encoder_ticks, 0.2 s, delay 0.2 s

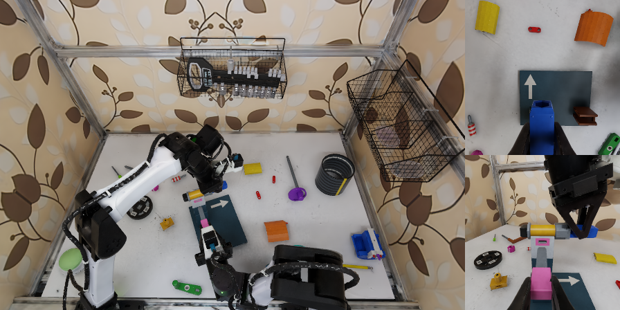R joints 80 101 26 78 59 -3, 200 18 175, 93 36 3, 36 -93 1, 19. L joints -40 116 115 -72 9 27, 330 -9 193, 12 -31 -94, -93 -36 0, 20. Camera -112 -78 901, 63 3 -78, 2 -100 -2
2958,3201,2348,2931,2724,2014,19,1594,3369,3358,1231,2152,2359,20

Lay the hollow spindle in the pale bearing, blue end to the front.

2958,3201,2348,2931,2724,2014,0,1596,3364,3303,1285,2150,2363,0
